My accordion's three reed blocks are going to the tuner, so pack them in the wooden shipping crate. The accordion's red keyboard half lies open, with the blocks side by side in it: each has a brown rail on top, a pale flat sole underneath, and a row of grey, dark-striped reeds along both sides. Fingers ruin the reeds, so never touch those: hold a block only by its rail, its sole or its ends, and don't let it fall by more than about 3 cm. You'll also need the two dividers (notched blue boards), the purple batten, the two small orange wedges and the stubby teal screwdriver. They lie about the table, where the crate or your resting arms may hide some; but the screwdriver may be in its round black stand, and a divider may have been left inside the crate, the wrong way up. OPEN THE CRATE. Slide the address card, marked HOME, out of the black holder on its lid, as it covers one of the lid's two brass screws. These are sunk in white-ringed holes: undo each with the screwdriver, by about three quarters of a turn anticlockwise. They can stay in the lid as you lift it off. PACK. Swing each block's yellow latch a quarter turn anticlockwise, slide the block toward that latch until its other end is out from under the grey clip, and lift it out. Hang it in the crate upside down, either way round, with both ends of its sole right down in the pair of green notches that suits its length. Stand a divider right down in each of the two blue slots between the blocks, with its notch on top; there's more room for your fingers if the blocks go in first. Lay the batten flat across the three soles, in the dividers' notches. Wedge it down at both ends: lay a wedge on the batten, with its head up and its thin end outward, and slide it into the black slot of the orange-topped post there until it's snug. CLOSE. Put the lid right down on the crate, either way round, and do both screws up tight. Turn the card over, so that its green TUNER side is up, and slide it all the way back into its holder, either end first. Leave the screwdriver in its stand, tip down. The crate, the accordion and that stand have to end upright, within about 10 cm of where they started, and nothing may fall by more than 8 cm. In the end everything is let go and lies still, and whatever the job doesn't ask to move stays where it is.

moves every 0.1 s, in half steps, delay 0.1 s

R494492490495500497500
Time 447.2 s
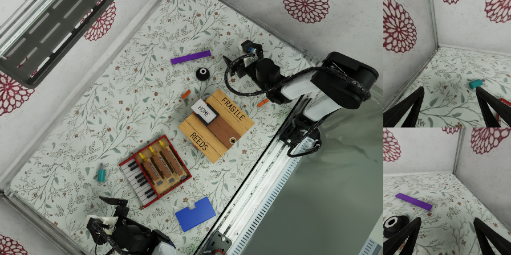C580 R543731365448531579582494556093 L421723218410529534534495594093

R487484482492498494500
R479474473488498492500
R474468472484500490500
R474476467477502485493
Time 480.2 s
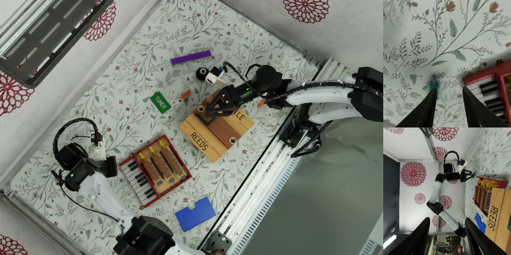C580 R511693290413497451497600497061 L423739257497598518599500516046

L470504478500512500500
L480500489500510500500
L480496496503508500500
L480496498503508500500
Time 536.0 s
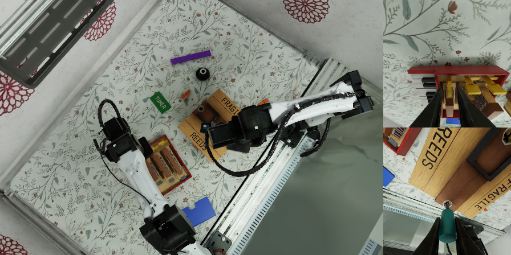C580 R539713277504600497521502598024 L454736266498600503583500555027

L500506500
hold
hold
hold
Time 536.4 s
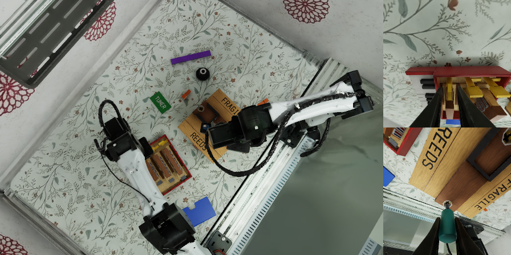C580 R538713277504600497521502598024 L454738265499600502583500555027

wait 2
R499502498 L500498500501498502478
R497504500 L500498500501498502478
R497506500 L500498500501500502490
R498508501
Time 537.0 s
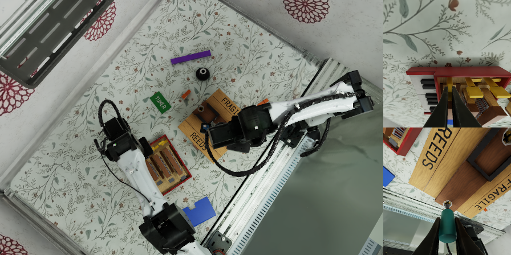C580 R538713277504600497521502598024 L454738265498600502583501555007

R500510500
R500512500
R500512500500504500490 L500498500502454499500
R503514500502508499490 L500498500502408499500
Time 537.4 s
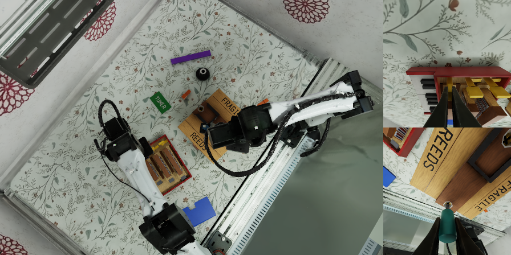C580 R538713277503600497521503598024 L454738265498600502582500557007

R504516502500510497490 L500498500502368499500
R507518502500512497490 L500498500502346499500
R507518502500514497490 L501498502503336497500
R507518502500514497490 L501498502503330497500
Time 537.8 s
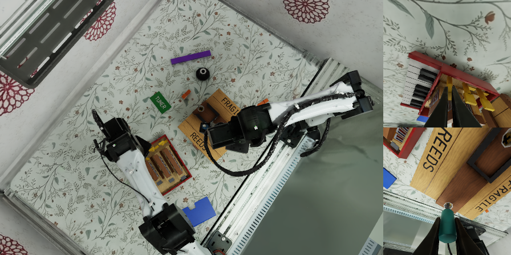C580 R538714277502600497523503597024 L454738265498600501540500592007

R504514502502502499490 L501498502502328499500
R504514502502488499490 L501498502502326499500
R506514500502478499490 L501498502502372499500
R504514502500470497490 L501498502500418500500
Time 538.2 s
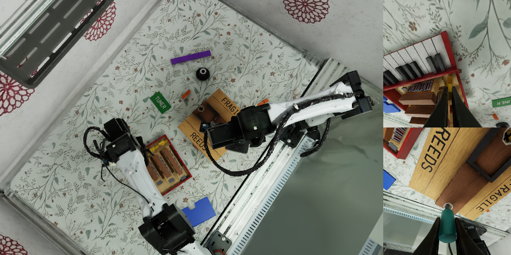C580 R538714277502600497523503597024 L455738265498600498464501593007

R504516502500488497490 L500498503500456500500
R504516502500508497490 L500498503500476500500
R506516500500514497490 L498498501500486500500
R506516500500512497490 L500498503501492502500
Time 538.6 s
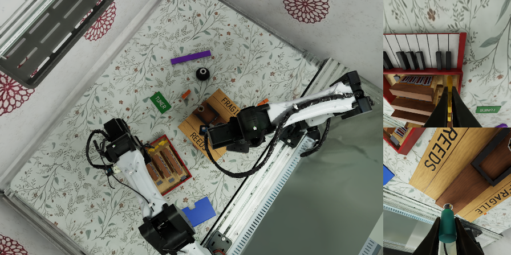C580 R537715277503600497517503598024 L455738265498600498443501582007

R504514502502508499490
R505512503502506499490
R505512503
R504512502
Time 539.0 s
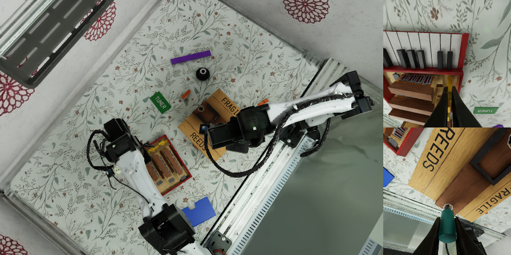C580 R538715277503600497520503598024 L455738265499600498440501580007

R504508502
R504506502
R504506502
R503506500
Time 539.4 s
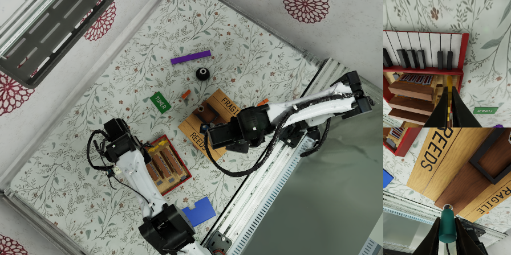C580 R538716277502600497521503598024 L455738265499600498440501580007

R503506500
R503506500
R503506500
R503506500
R503506500
R503506500
R503506500
R503494500 L498498501500500500521
R503484500 L498498501500500500521
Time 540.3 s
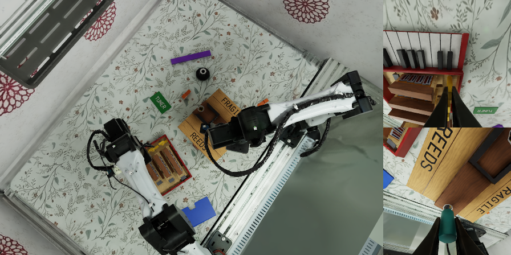C580 R538716277502600497522503598024 L455738265498600498440500580010

R501474502 L502498499499500498514
R501464502 L508498491
R500468500 L508498491495500497500
R500476500 L508498491495500497500
